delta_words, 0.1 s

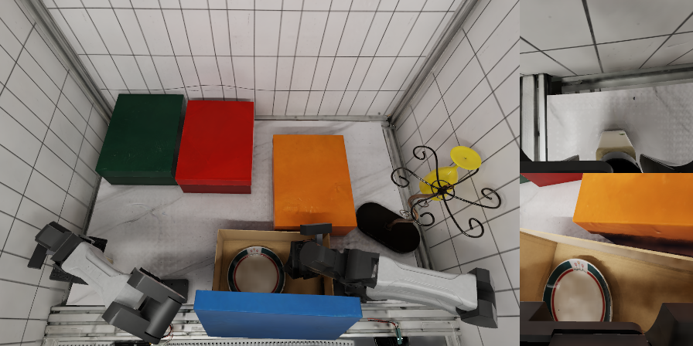R 107 884 141, -51 79 34, 86 46 22, 43. L -474 894 152, -46 89 1, 9 3 100, 74. Camera 959, 1 89 46, 100 -1 0

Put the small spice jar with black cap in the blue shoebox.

R close 1 L left 4 down 1 away 6 tipaway 1 cw 1 tipleft 1
